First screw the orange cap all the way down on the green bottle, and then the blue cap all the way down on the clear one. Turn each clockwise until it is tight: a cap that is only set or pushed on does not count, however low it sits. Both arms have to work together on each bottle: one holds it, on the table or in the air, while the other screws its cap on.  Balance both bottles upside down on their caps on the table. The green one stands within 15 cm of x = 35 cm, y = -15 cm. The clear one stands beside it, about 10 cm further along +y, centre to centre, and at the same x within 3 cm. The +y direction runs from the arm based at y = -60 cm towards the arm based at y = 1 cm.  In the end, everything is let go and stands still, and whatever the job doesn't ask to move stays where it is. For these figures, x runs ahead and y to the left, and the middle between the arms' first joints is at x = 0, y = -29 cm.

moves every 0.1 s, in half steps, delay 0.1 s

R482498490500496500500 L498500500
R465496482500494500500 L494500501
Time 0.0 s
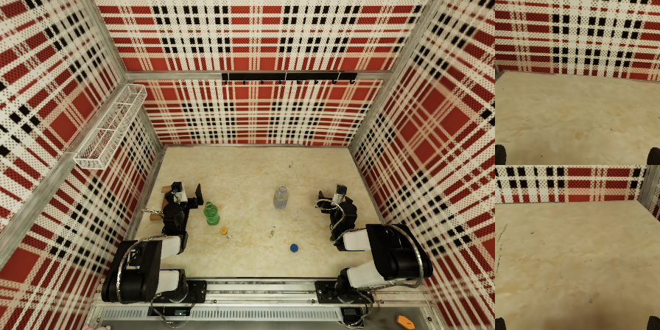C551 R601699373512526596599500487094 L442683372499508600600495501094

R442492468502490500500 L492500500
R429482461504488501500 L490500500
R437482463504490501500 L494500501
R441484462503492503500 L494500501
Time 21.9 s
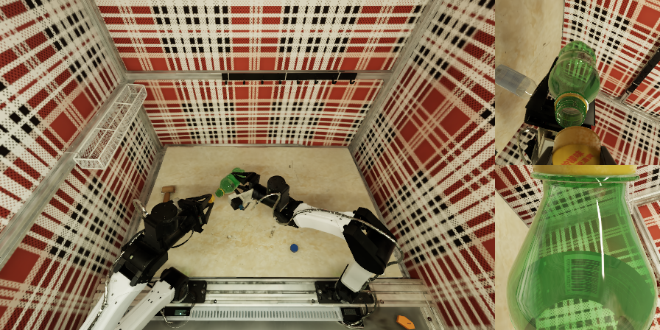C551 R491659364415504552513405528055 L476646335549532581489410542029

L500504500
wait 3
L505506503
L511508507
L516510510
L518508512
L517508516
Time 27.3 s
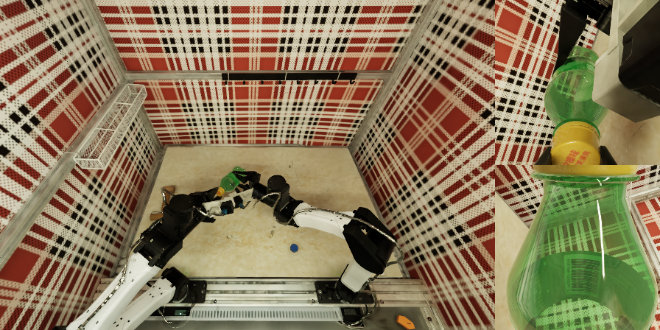C551 R492659365415504553513405528055 L481651344546532583530582452029

R498504498 L504492501
L504490501
L504490501
R500500498500500500539 L504490501
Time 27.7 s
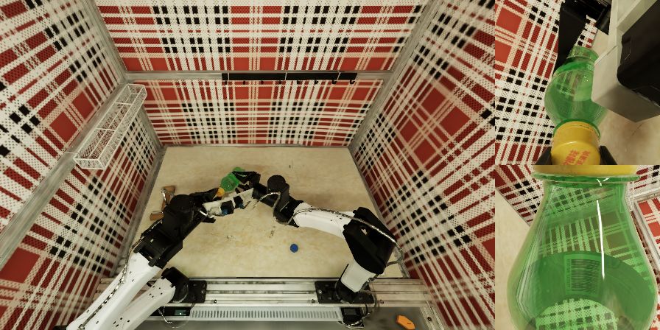C551 R492659365415505553513405529055 L481652344546532583530582452029

R500500498500500500539 L504490501
R502500500500500500532 L502490500
R519496525502512502500
R525496534502516502500
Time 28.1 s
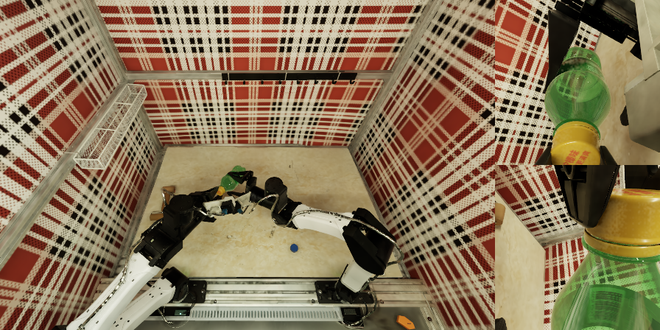C551 R488660360411506546509405530093 L482651345546530583531583453029

R522496532502516502500
R521496527502514502500
R531496509497510503500
R543494489494508507500
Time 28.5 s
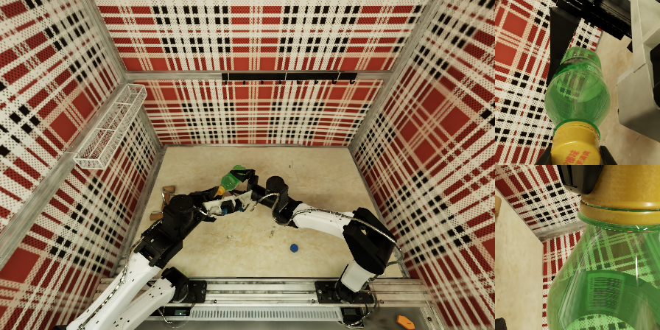C551 R490660362413506549510405529093 L482650345546529583531583453029

R562494469488504510500
R576480454485502513500
R565476457487500513500
R539478472453500535500
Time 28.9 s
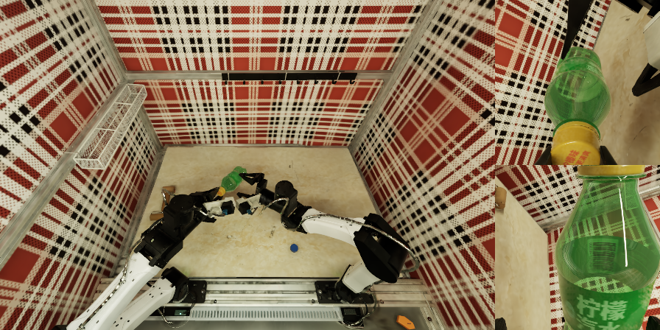C551 R499661359415506552514407533093 L482651344547531583530583452029

R514486483420500554500
R503496488390500568500
R503496488376500577500
R503494488369500581500
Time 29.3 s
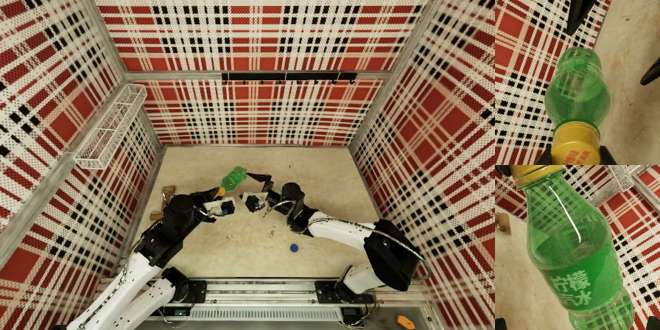C551 R503659358415505553534429561093 L482651344547531583530583452029

R503494488366500585500
R503494488364500586500
R503494488364500586500
R500490490364502586500
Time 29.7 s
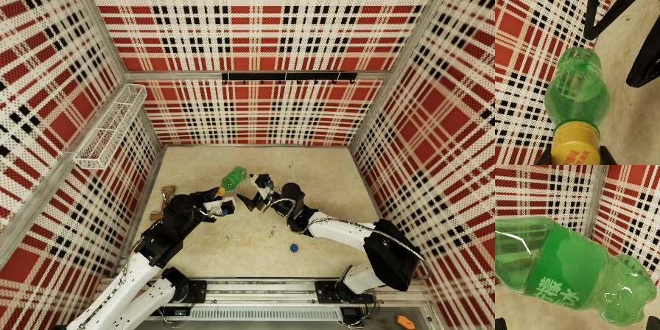C551 R503660358415505553553504585093 L482651344547531583530583452029

R500490490364502586500
R500490490364502586500
R502490490364502586500
R502490490364502586500
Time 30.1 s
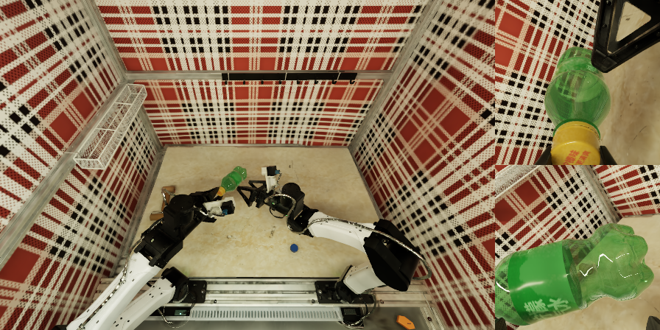C551 R503660357415505553543565563093 L482651344547531583530583452029

R500490490364502586500
R500490490364502586500
R502490490364502586500
R478490499402500562500
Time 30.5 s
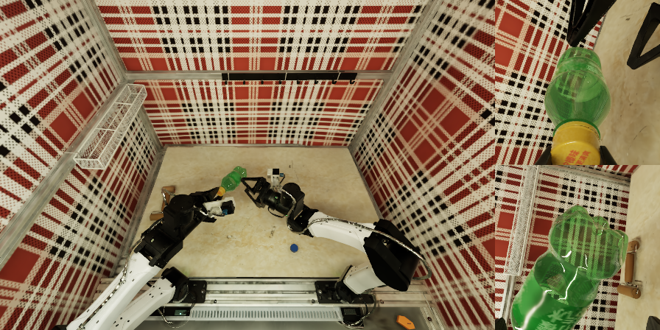C551 R503660357415505553504600497093 L482651344547531583530583452029

R459490507440498540500
R446488514471498520500
R457488509485498511500
R464488506494498507500
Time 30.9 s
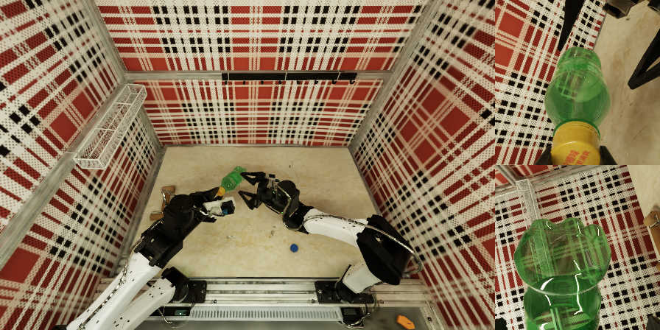C551 R497660360415505552489595472093 L482651344547531583530583452029

R470488508
R467490511
R468492507
R472490504
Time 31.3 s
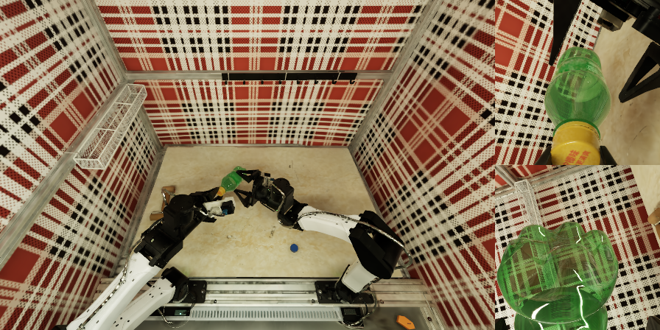C551 R494660362415505552488595471093 L482651344547531583530583452029

R474490504
R474490504
R474492504
R475492503
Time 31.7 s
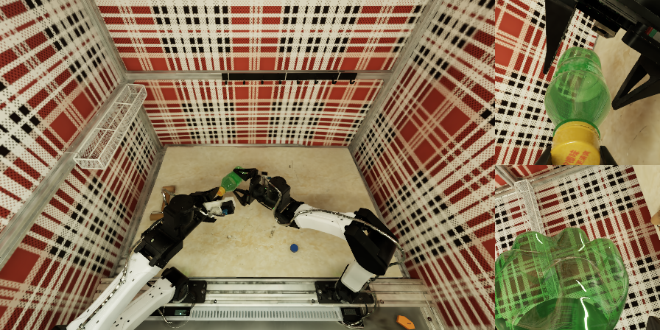C551 R492660364415504552487595471093 L482651344547531583530583452029

R482494500
R486494497
R489494495
R489494495
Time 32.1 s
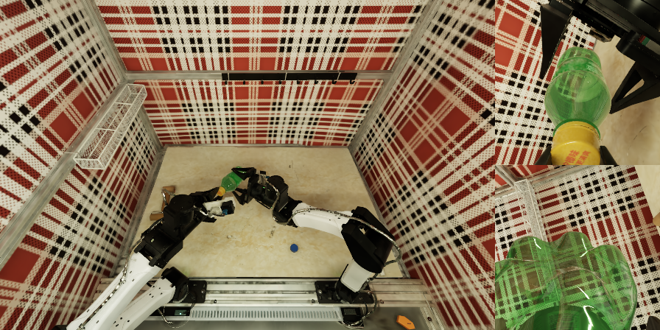C551 R491659364415504552487595471093 L482651344547531583530583452029

R489494495
R491496496
R493498496
hold
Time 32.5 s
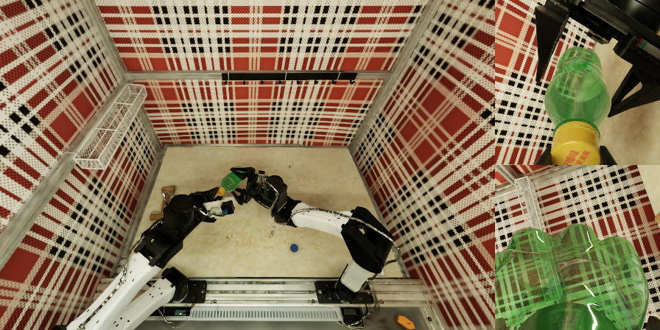C551 R489659364414504552487595472093 L482651344547531583530583452029

hold
hold
hold
R500500500500500500460
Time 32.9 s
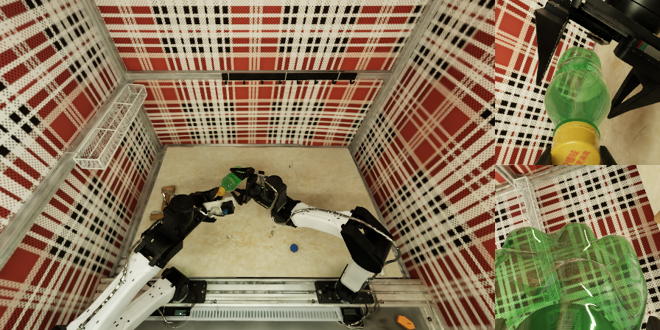C551 R489659364415504552487595471093 L482651344547531583530583452029

R500500500500500500460
R500500500500500500460
R500504498500498500460 L502494502
R500504498500498500460 L502494502
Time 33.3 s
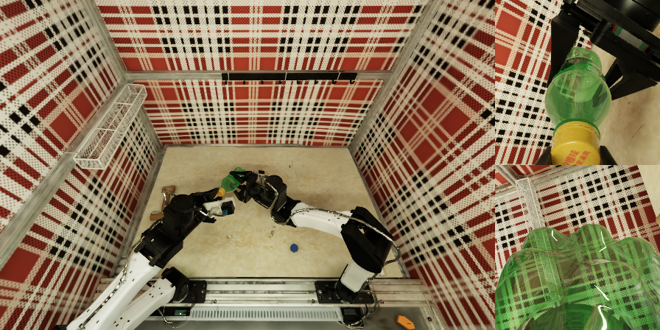C551 R489658364415504552487595472056 L482652344547532582530582451029

R500504498500498500460 L502494502
R500504498500500500460 L502494500
L502492500502500498524
L500494502502500498524
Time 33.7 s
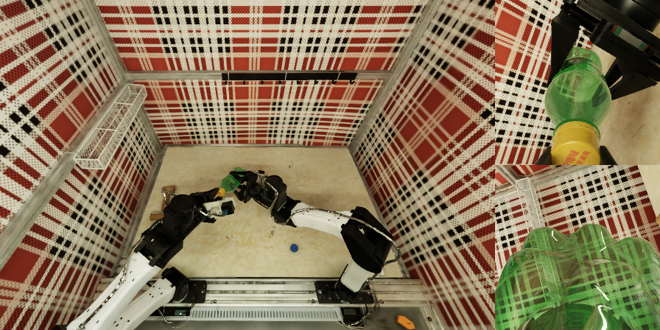C551 R489658364415504552487595472056 L482652344547532582530582452031

L500494502502500500521
L500504500
L500512498
L498512498
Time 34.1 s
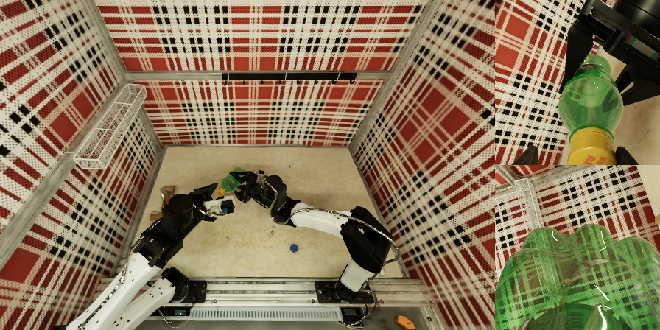C551 R489659364415504552487595472055 L482649345547529583531583454052

L485504474
L472496453
L462490434
R500494500 L457482425
R500494500533498481490 L473500449493502505500
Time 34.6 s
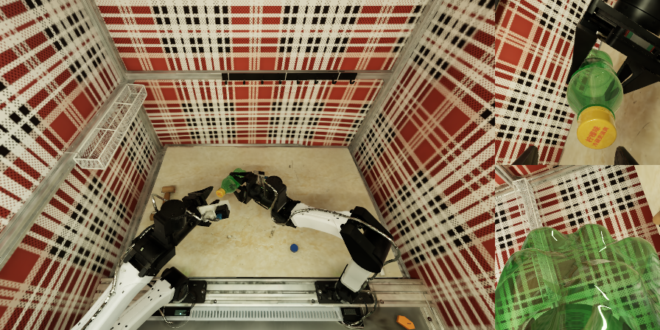C551 R489660364415505552487595471055 L478645338547526584532584456052

R500494500566498462490 L487522475488500508500
R500494500595498443490 L497538493486500509500
R502494502609498434490 L501534496486500507500
R502494500616496432490 L500526498490500506500
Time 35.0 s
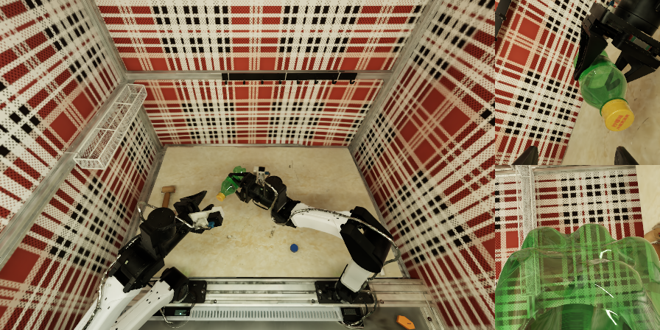C551 R489660364415505552508600504055 L475643333547526584532584456052

R500494500619496428490 L502522500491500504500
R497502512600500438490 L502518500493500503500
R495512521579506448490 L502512500
R491520533563510459490 L500508500
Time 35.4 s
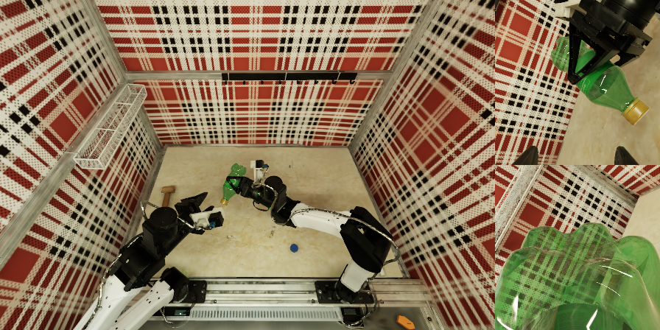C551 R489660364415505552533583546055 L475645333547530583530583453052

R489524541555512463490 L500504500
R487518550552514469490
R485510556551514473490
R483512566553514475490
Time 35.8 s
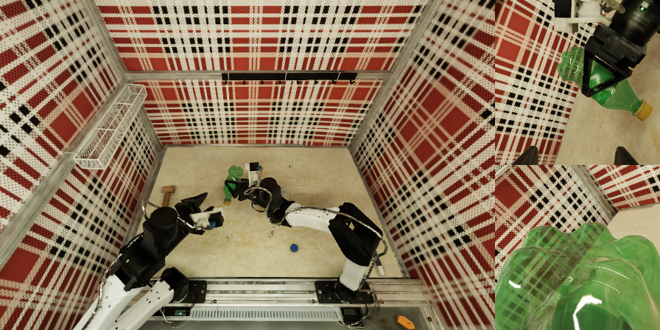C551 R487669369418509557550559563055 L475646333547530583530583453052

R484520572551514475490
R485526577551516475490
R484526578551516475490
R489520584551516475490
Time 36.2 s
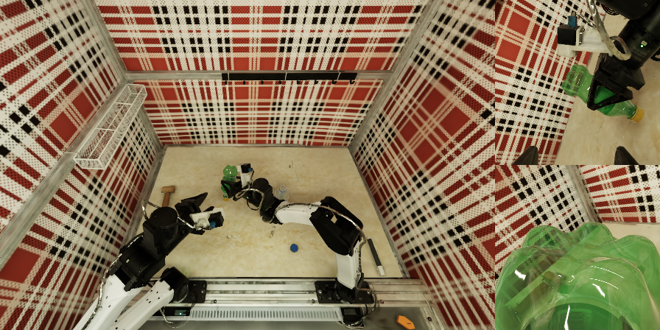C551 R482678377421508561559536572055 L475646333547530583530583453052

R491518584551516475490
R495520579548516476490
R497522569544516479490
R499520557536514484490
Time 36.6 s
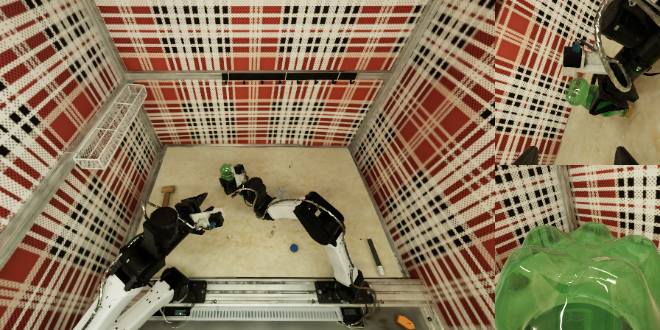C551 R479686387425505566566513574055 L475646333547531583530583452052

R505516542527510490490
R507510532519508496490
R508506526515508499490
R506504526510506502490
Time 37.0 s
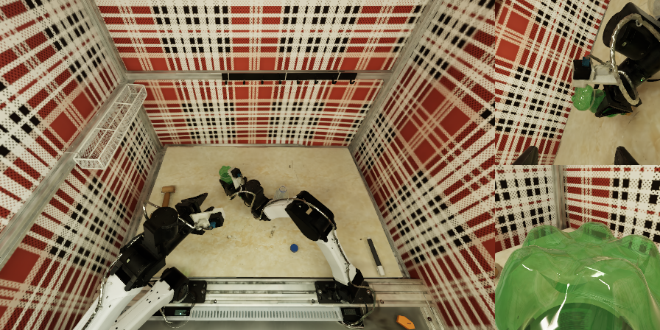C551 R479692390426503568568502574055 L475646333547531583530583452052

R507504524508506502490
R507496522505506503490
R507496522505506503490
R507498522505506503490
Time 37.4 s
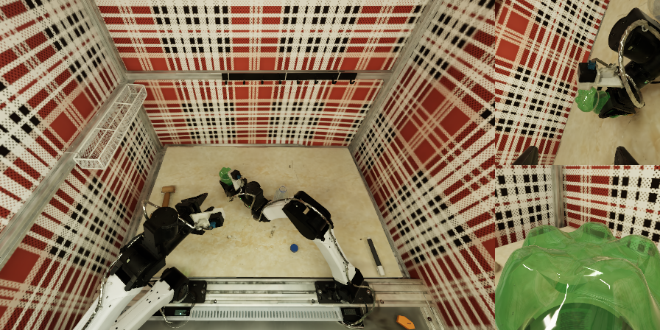C551 R479694390427502568568501573055 L475646333547531583530583452052

R507506522503506503490
R508510520504504501490
R508504520504504501490
R508496520503504503490
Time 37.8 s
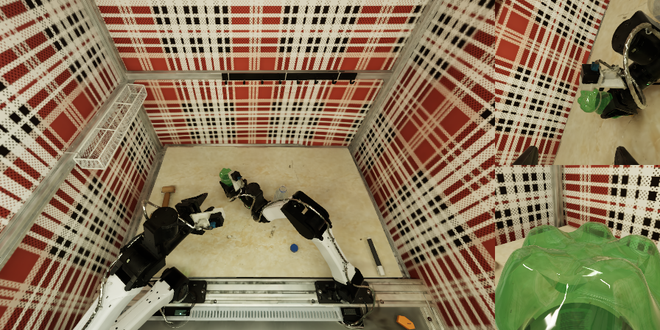C551 R479696390427502568568500573055 L475646333547531583530583452052

R508490520503504503490
R508490520503504503490
R508492520
R508492520
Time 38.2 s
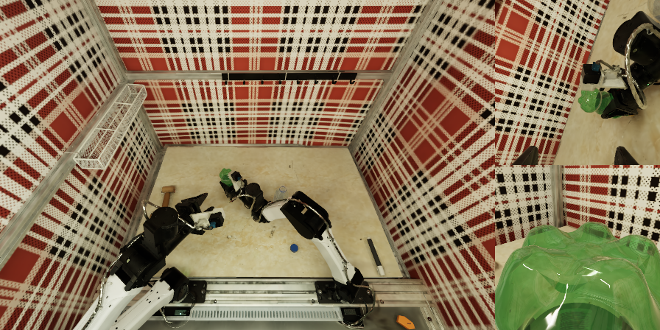C551 R479696390427501568568500573055 L475646333547531583530583452052

R507494516
R504498509
hold
hold
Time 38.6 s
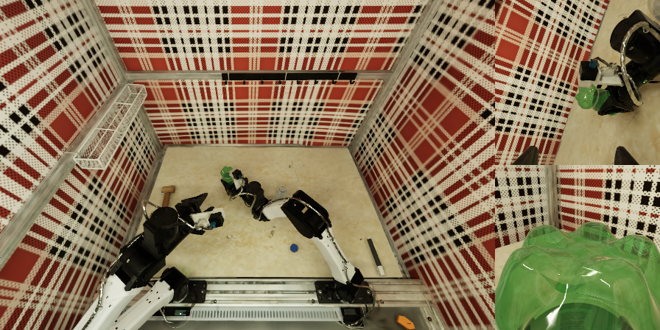C551 R480695393428500569569500572055 L475646333547531583530583452052

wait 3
R498504500
R496508499
R496512499
R497514497
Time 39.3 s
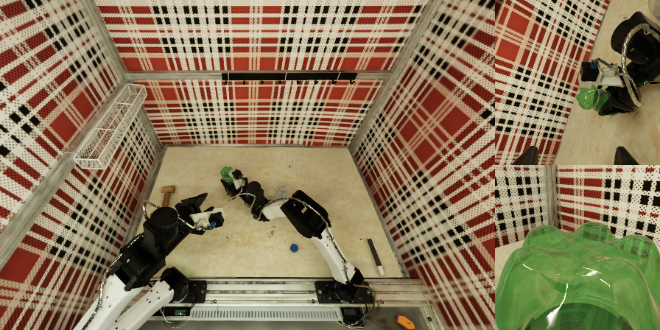C551 R480696393428500570570500572055 L475646333547531583530583452052

R498512498
R498510498
R498508498
R498510498
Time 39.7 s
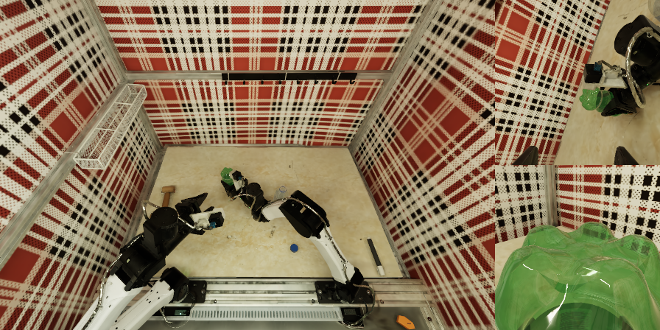C551 R480698393428500570570500572055 L475646333547530583530583453052

R498514498
R498518498
R500522498
R500526498
